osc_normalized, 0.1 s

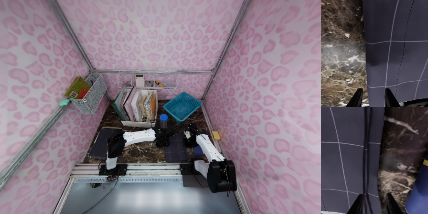R 159 -272 59, 4 14 -99, 7 -99 -13, 31. L 158 -89 66, 1 -21 -98, 9 -97 21, 30. Camera -120 -58 884, 64 0 -76, -1 -100 -1

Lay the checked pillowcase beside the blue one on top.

[0.003, -0.001, -0.039, -0.002, -0.001, -0.007, 0.33, -0.001, -0.004, -0.034, 0.000, 0.000, 0.000, 0.32]
